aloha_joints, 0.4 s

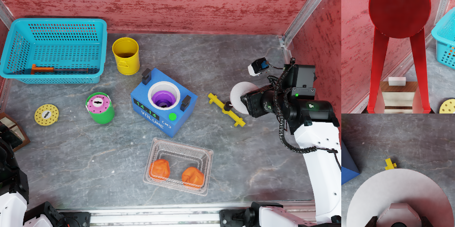R joints -3 77 69 -47 -15 -19, 345 -279 206, 56 22 -80, 37 -93 0, 36. L joints 29 49 16 14 -8 -4, 262 474 152, 75 57 -33, 61 -79 0, 39. Camera 13 2 851, 39 -6 -92, -2 -100 6
[0.499, 0.854, 0.272, 0.252, -0.141, -0.074, 0.44, -0.050, 1.336, 1.196, -0.821, -0.266, -0.329, 0.40]

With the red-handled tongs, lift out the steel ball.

[0.500, 0.861, 0.280, 0.245, -0.139, -0.074, 0.61, -0.050, 1.336, 1.196, -0.821, -0.266, -0.329, 0.29]
